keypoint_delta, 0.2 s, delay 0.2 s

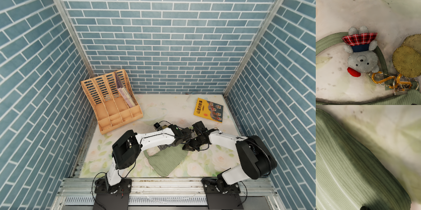R 181 845 332, -57 82 -2, 81 56 -18, 3. L 34 774 363, -29 84 45, 76 -8 64, 78. Camera 882, 0 77 64, 100 -1 0

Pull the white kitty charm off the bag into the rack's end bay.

R510514487509508494518509491 L499500499489502495496495501
